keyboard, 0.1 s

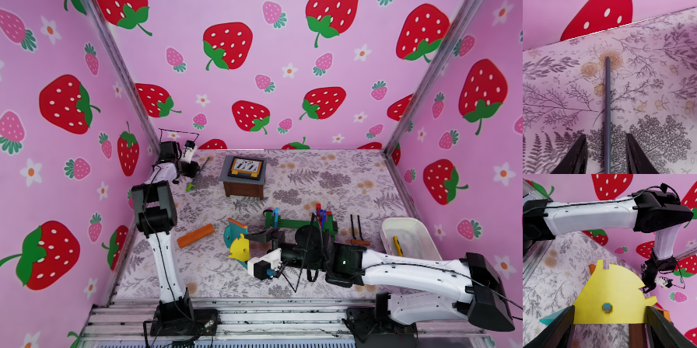R -36 625 254, -93 28 24, -2 -69 72, 67. L -311 823 717, 22 74 64, 95 1 -33, 35. Camera 885, -1 77 64, 100 1 0

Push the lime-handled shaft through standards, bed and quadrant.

R> x40 L> f2 w1 x1
